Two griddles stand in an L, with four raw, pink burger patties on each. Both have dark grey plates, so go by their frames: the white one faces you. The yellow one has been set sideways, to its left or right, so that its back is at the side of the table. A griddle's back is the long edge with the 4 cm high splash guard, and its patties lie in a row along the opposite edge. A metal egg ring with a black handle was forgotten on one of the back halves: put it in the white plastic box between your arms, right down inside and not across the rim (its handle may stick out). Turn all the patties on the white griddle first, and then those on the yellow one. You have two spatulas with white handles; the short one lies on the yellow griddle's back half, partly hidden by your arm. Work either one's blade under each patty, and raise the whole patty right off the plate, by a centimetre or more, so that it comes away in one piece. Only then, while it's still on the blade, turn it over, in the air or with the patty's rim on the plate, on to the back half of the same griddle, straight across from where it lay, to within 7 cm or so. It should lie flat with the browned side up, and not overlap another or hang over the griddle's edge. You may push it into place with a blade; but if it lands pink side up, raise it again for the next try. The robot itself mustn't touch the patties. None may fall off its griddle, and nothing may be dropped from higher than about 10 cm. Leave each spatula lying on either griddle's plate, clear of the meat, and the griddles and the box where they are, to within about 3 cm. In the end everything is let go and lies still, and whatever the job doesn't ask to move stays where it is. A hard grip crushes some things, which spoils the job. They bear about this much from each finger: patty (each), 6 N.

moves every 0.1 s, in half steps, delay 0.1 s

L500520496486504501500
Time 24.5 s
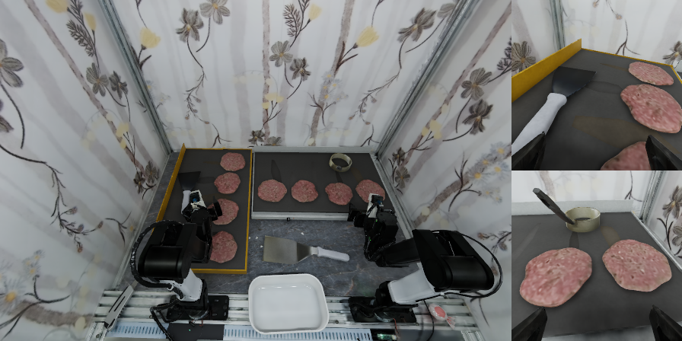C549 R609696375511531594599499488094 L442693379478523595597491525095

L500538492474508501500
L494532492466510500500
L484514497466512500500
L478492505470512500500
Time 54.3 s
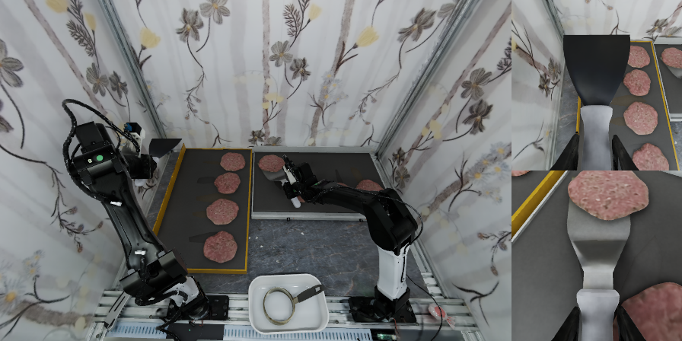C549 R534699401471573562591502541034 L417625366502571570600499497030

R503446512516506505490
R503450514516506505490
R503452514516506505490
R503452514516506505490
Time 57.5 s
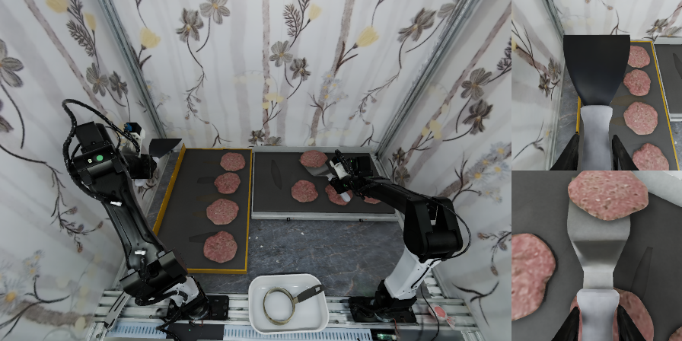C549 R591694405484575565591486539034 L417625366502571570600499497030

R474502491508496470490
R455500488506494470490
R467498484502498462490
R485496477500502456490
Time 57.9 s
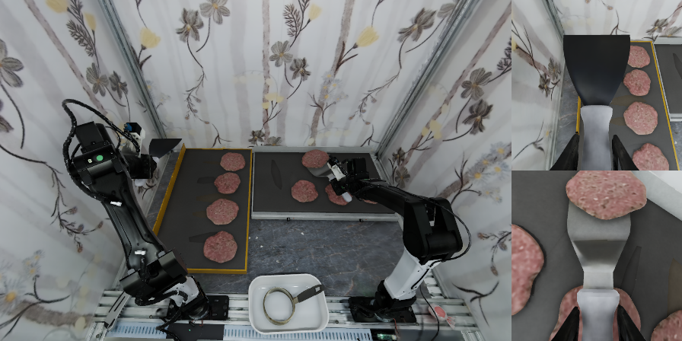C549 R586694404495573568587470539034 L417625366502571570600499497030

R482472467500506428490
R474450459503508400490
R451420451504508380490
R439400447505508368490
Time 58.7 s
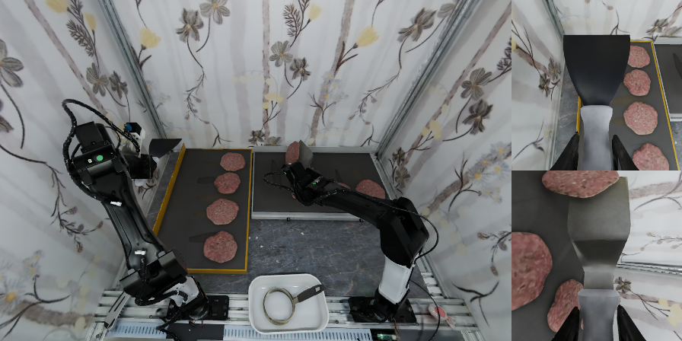C549 R551669396546537581524407529034 L417625366502571570600499497030

R452440469495510436490
R473440473494510458490
R487458481495510472490
R485476485497508478490
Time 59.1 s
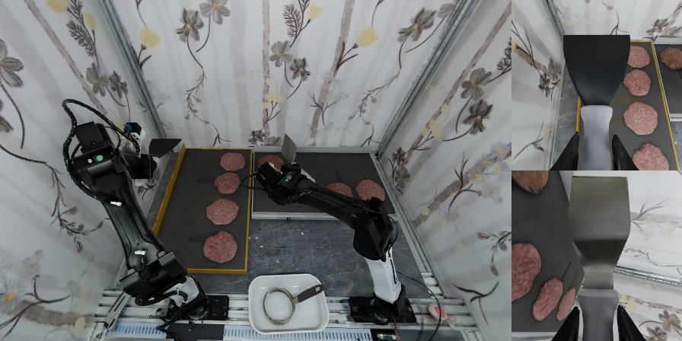C549 R538657394549530582513405527034 L417625366502571570600499497030

R501492490497508484490
R514500493497508490490
R561502487494510500490
R593496481495510510490
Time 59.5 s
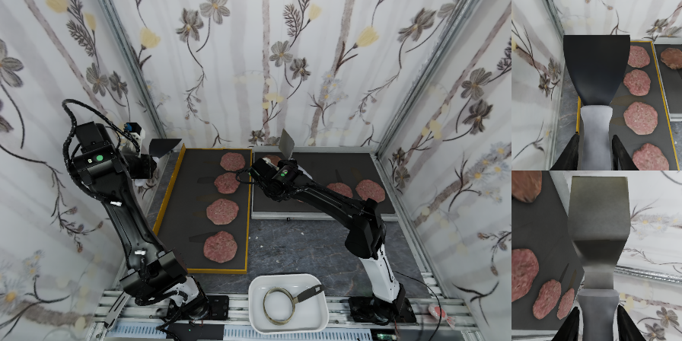C549 R535655394549530582516405526034 L417625366502571570600499497030

R641486468491512521490
R666462465494514530490
R674452461496514536490
R670464457492510536490
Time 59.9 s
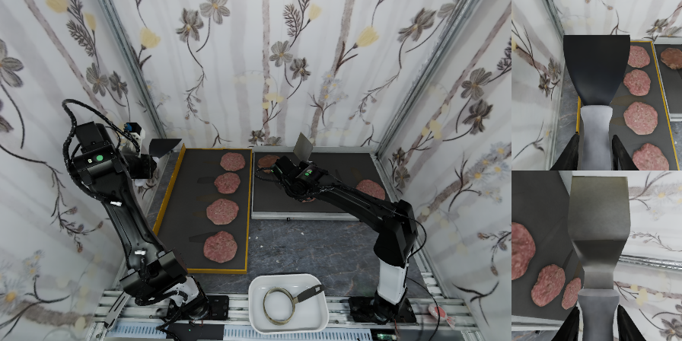C549 R556653389550539577528408528034 L417625366502571570600499497030

R662486453486506535490
R654502454482504533490
R645516448480504539490
R639524440480502545490
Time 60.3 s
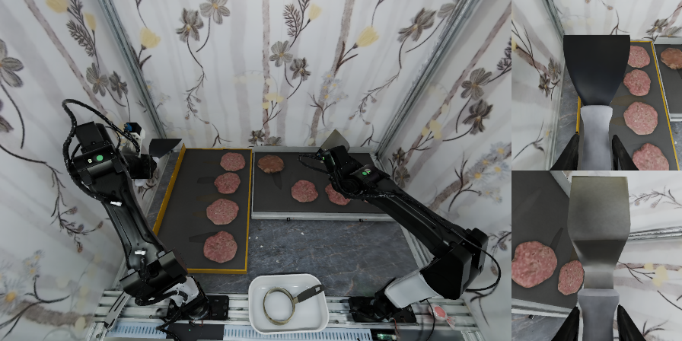C549 R589646381546552573553419524034 L417625366502571570600499497030

R628536429481502551490
R618544422481502557490
R593564413481502561490
R573580406479500563490
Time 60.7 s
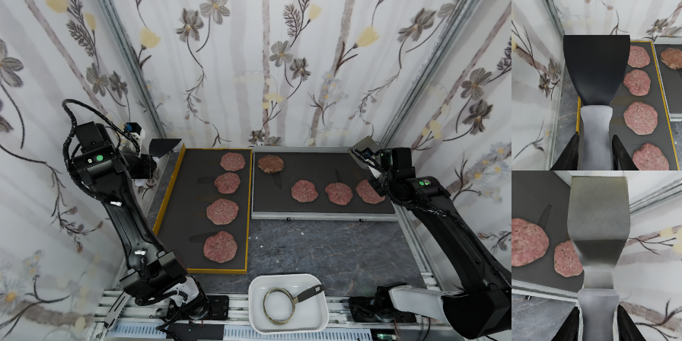C549 R616646370538563568576437516034 L417625366502571570600499497030

R542606394480498567490
R522618387482498569490
R498628380484496569490
R482628381486496569490
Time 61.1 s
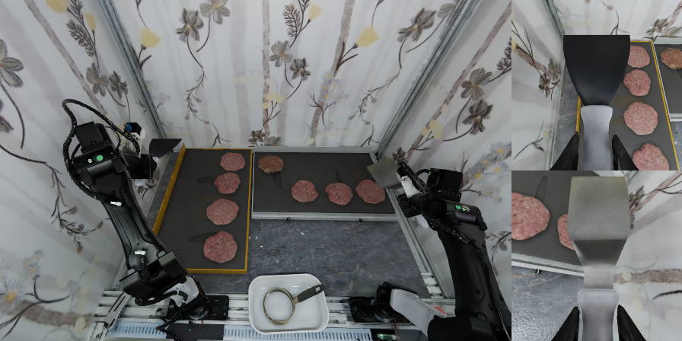C549 R629660351525574562592462508034 L417625366502571570600499497030

R474620391489496565490
R473610401491496561490
R474590423495496550490
R473572439496496544490
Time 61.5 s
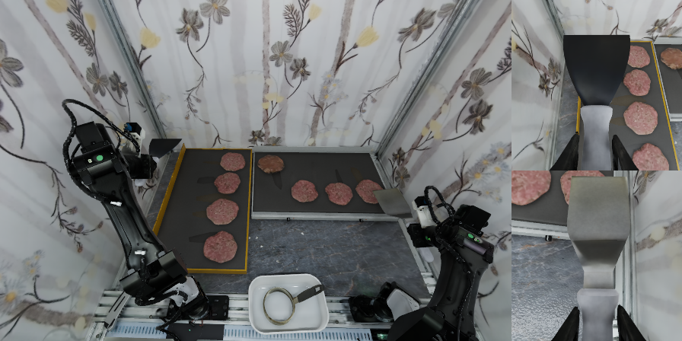C549 R634677333514581557599484498034 L417625366502571570600499497030

R470552460498494536490
R470540472500496534490
R465530486500494530490
R460522492500492528490
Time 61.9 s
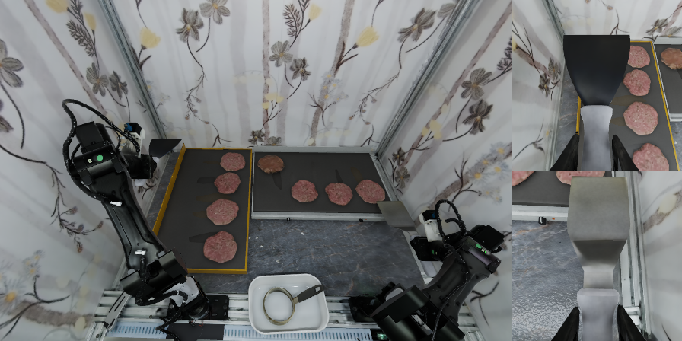C549 R636682327511582556599490495034 L417625366502571570600499497030

R456518498501490526490
R456516498501492526490
R458516496499494526490
R458516496499494526490
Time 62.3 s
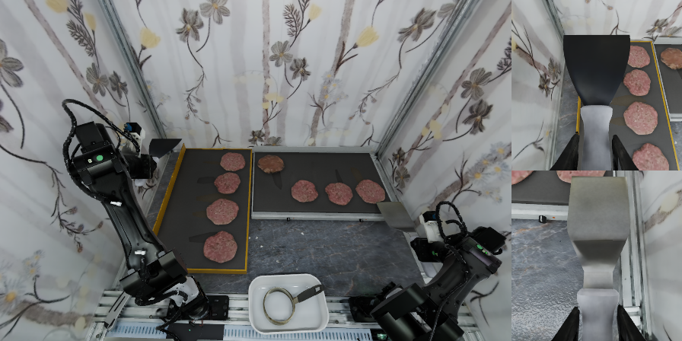C549 R636682328510582556600491496034 L417625366502571570600499497030

R462516496499494524490
R470512496499496518490
R480506497499498512490
R490502499500500506490
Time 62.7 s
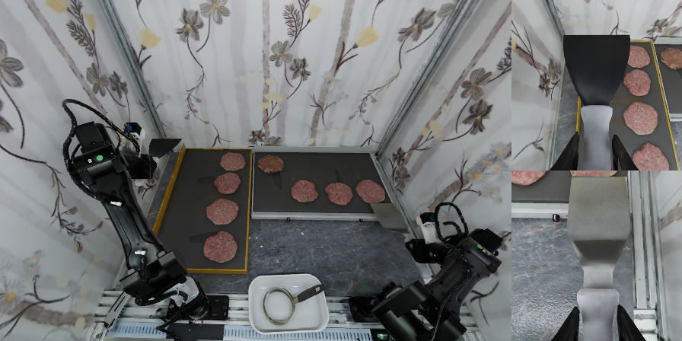C549 R631684327501583556600500498034 L417625366502571570600499497030

R496500500
hold
hold
hold
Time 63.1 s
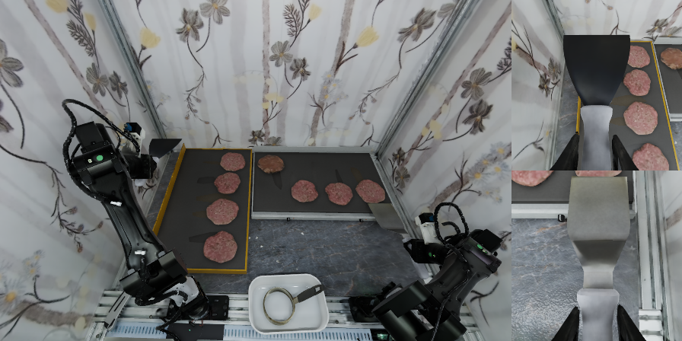C549 R631684327500583556600501499034 L417625366502571570600499497030

R505500490498498498490
R507502482496496496490
R509506485498498494490
R510508497
R508512506502498494490
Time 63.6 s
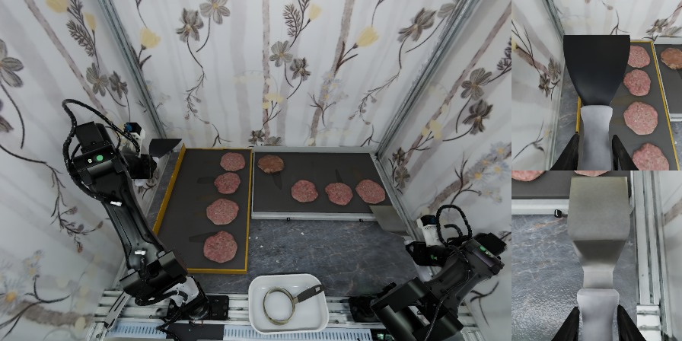C549 R632685325500583555600501498034 L417625366502571570600499497030

R510514507
R513516511502500494490
R515518515502502494490
R513520517502502494490
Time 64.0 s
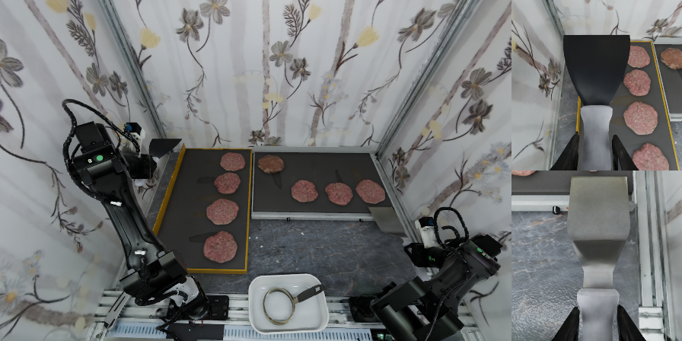C549 R632688326500583555600501499034 L417625366502571570600499497030

R513522517500504494490
R515516521498506494490
R517512523496508494490
R519510527492508494490
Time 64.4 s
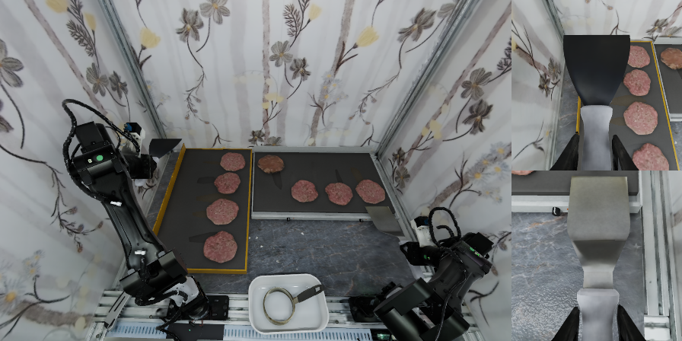C549 R631691328499583556600502500034 L417625366502571570600499497030

R519510525490508495490
R519510527490508493490
R521508527490510493490
R522508531488510493490
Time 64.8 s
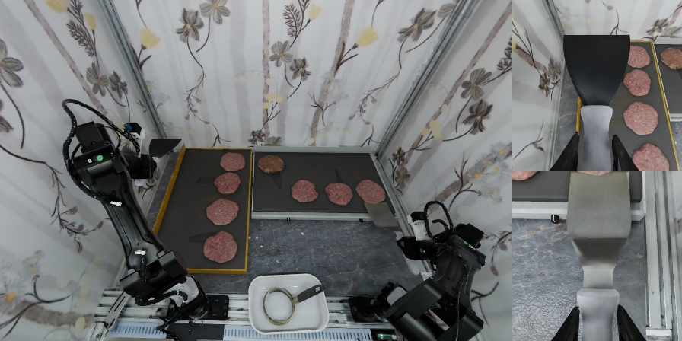C549 R631692334498584554600502500034 L417625366502571570600499497030

R522508537488510493490
R524502545492510492490
R527496549495512490490
R527490563497512490490
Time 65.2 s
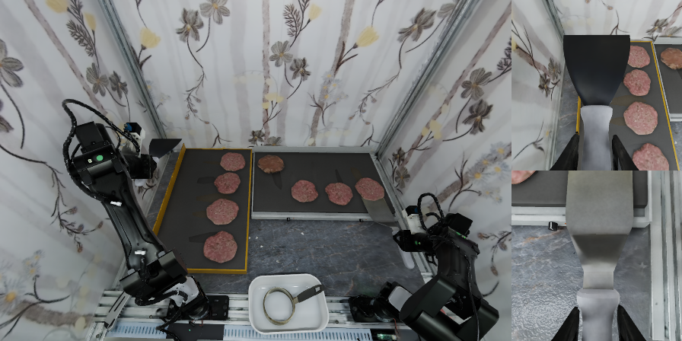C549 R631694340497586551600503500034 L417625366502571570600499497030

R528480579499512490490
R529478601501512490490
R530478617505512488490
R531478625507510488490
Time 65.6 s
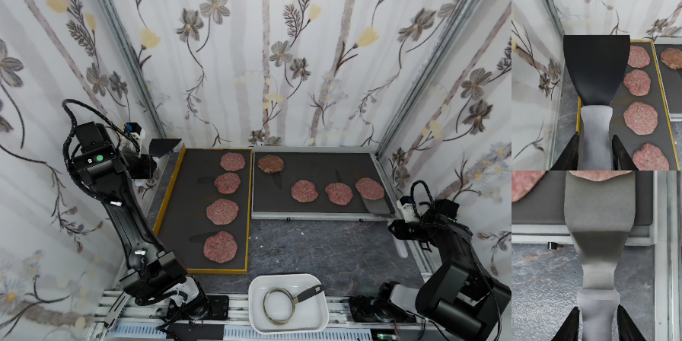C549 R630695349496588548600505500034 L417625366502571570600499497030

R531478627507510488490
R531476629507510488490
R529474631509508487490
R527474631509508487490
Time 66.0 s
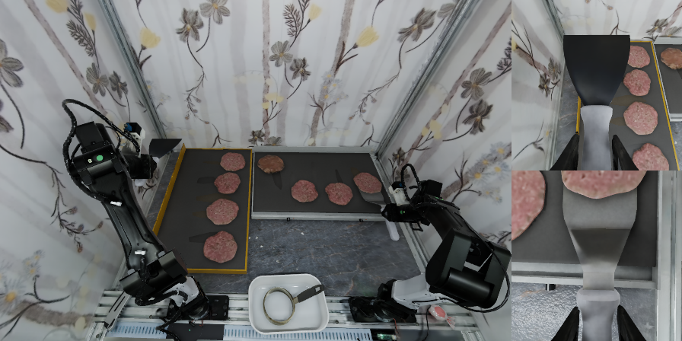C549 R630695368495589545600506501035 L417625366502571570600499497030

R527474633509508487490
R525474633509508487490
R523474633509508487490
R523474623509506487490
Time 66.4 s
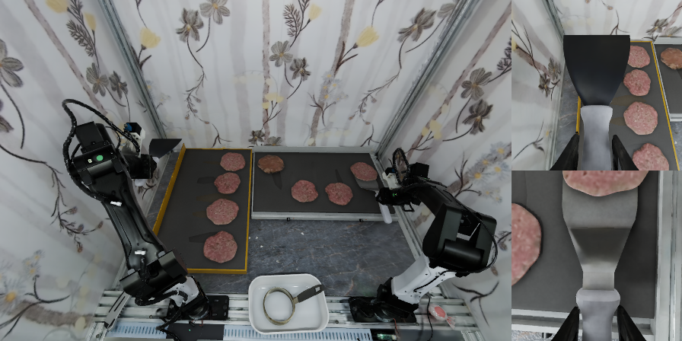C549 R631696384495589544600506501034 L417625366502571570600499497030

R520474615509506487490
R519476599509506487490
R519474589509506487490
R520472577513506487490
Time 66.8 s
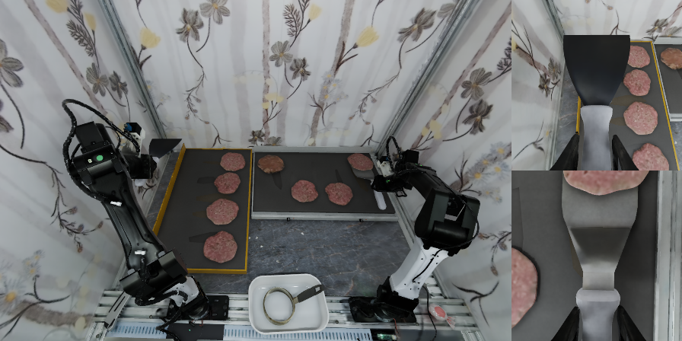C549 R632696400495590544600505501034 L417625366502571570600499497030

R520470573515504487490
R524458569531504484490
R528442571547504483490
R527440563573504482490
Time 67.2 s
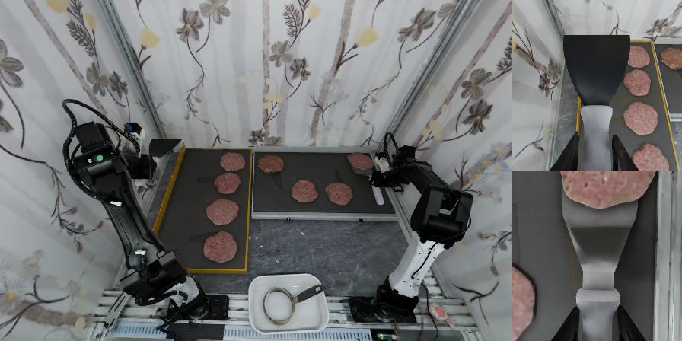C549 R632698405496589546600504501034 L417625366502571570600499497030

R525432555597502481490
R520426545609502482490
R522426541611502482490
R524462529587504487490
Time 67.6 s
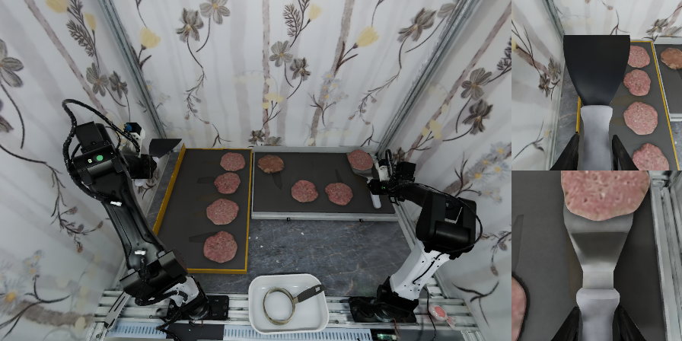C549 R631700404497568573600502503035 L417625366502571570600499497030

R523494513564506491490
R522514501534508494490
R520538491508510498490
R519528485494512500490
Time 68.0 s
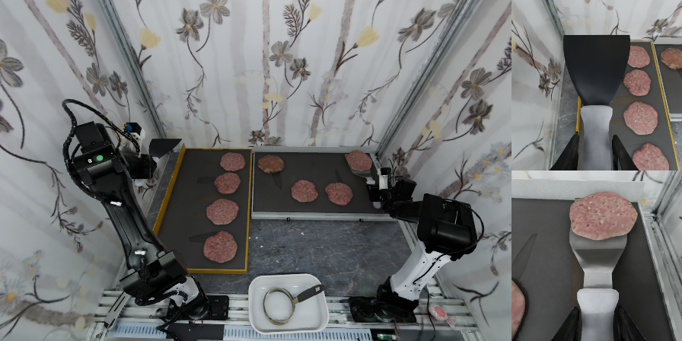C549 R630702404496550587600500505035 L417625366502571570600499497030

R517516479486512503490
R517488479488512501490
R519464481488512501490
R522446491496512498490
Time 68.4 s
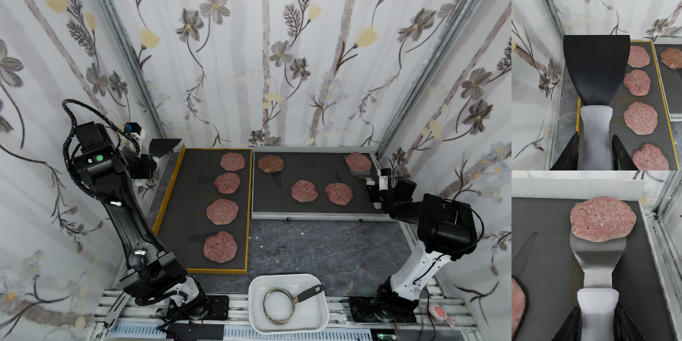C549 R630701402496553585600501504034 L417625366502571570600499497030

R524434505504512496490
R525438513510512493490
R525444517512512493490
R525448519514510491490
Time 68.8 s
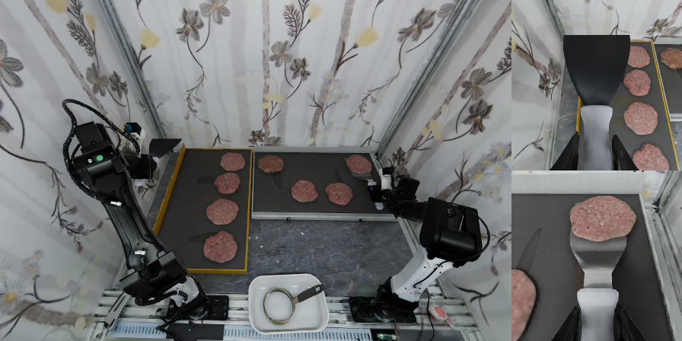C549 R630699400495556582600503504034 L417625366502571570600499497030

R525448519514510491490
R525448519514510491490
R525448519514510491490
R525450519514510491490
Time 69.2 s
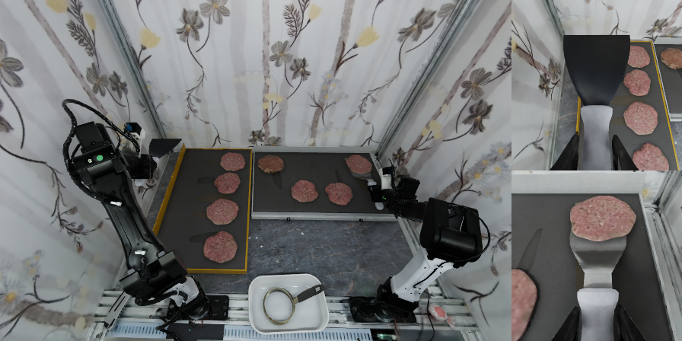C549 R630699400496557582600503503034 L417625366502571570600499497030

R523452521516508491490
R517456521516506493490
R507464518514502493490
R503474514512500495490
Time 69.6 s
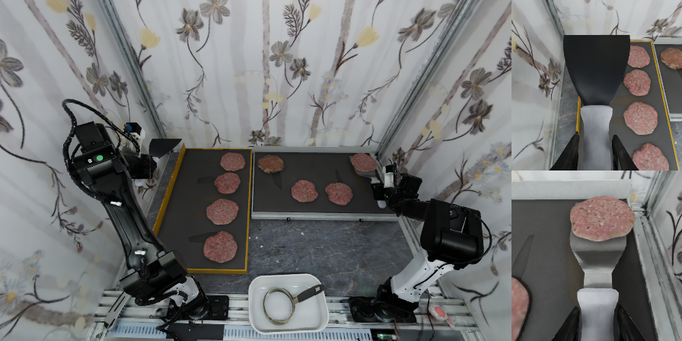C549 R633696401501556583600501498034 L417625366502571570600499497030

R499482512510498497490
R496488508506498498490
R496494504
R496498502
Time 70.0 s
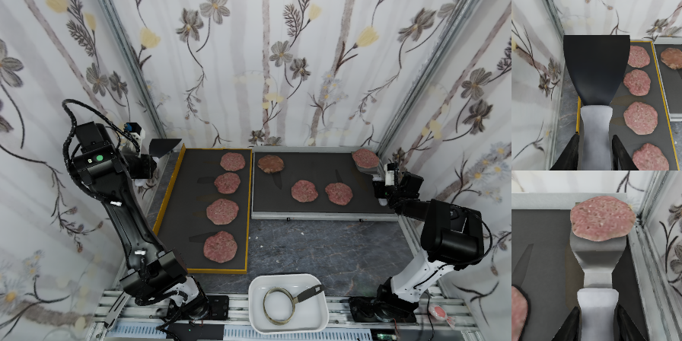C549 R634693402502552585600499498034 L417625366502571570600499497030

hold
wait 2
R482502501498506502490
R464502500498516504490
R428502500496520506490
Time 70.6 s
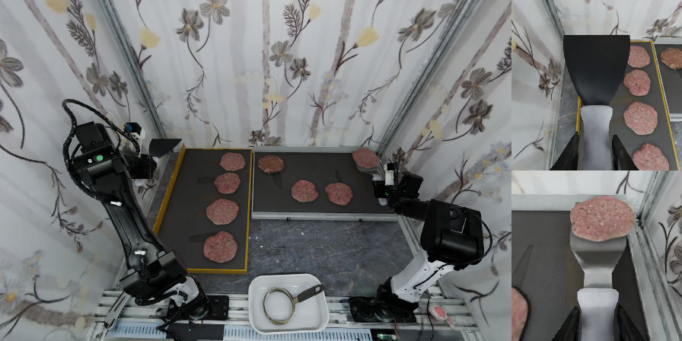C549 R633693403503552585600500497034 L417625366502571570600499497030

R402506495494522508490
R391516486493522510490
R393526482489524511490
R401532479486526509490
